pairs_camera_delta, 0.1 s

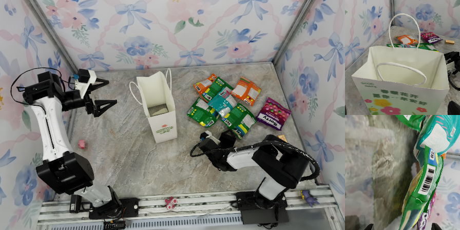R 264 99 1004, 41 -50 76, 15 -79 -60, 52. L -221 -79 743, 88 -25 41, 43 78 -46, 92. Camera 970, -2 -49 -87

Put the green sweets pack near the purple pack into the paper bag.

R: position x=+15 y=-21 z=+22 rotation rx=-0.6 ry=-0.4 rz=-0.5 grip=-1 | L: position x=+0 y=+0 z=+0 rotation rx=+0.0 ry=-0.3 rz=+0.1 grip=+1
